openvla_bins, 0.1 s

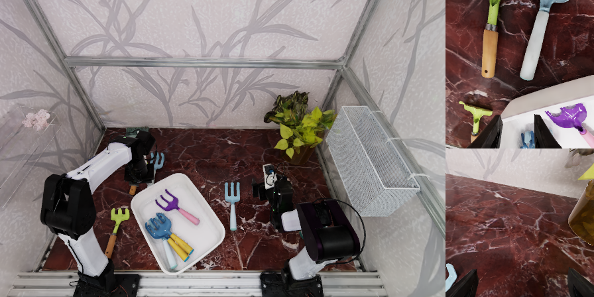R 176 125 945, -16 -48 86, 97 -22 6, 94. L -317 137 899, -13 59 80, 98 -7 21, 35. Camera 884, 1 -64 -77

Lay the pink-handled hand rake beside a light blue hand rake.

128 128 128 128 128 128 255 146 134 123 131 118 113 97
